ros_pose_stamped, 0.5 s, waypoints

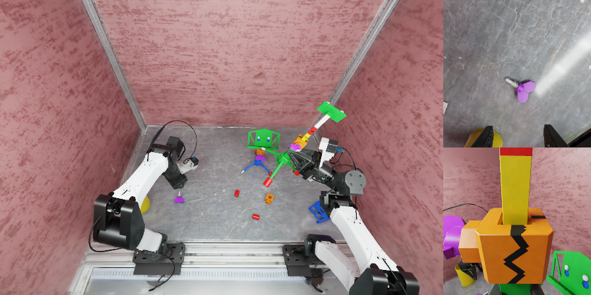R 264 -183 378, 55 80 22, 83 -52 -19, 20. L 259 251 144, 8 -5 -100, -76 -65 -3, 47. Camera -120 75 863, 63 -2 -78, 0 -100 3
right_pose: {position: {x: 0.2635, y: -0.1834, z: 0.3782}, orientation: {x: -0.577, y: -0.236, z: -0.653, w: 0.430}}
right_gripper: {position: 0.0200}
left_pose: {position: {x: 0.2587, y: 0.2505, z: 0.1444}, orientation: {x: 0.906, y: -0.420, z: 0.048, w: 0.006}}
left_gripper: {position: 0.0470}

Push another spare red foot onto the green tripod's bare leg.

right_pose: {position: {x: 0.2675, y: -0.1854, z: 0.3822}, orientation: {x: -0.575, y: -0.233, z: -0.656, w: 0.431}}
right_gripper: {position: 0.0008}
left_pose: {position: {x: 0.2589, y: 0.1705, z: 0.1244}, orientation: {x: 0.941, y: -0.323, z: 0.105, w: 0.014}}
left_gripper: {position: 0.0481}
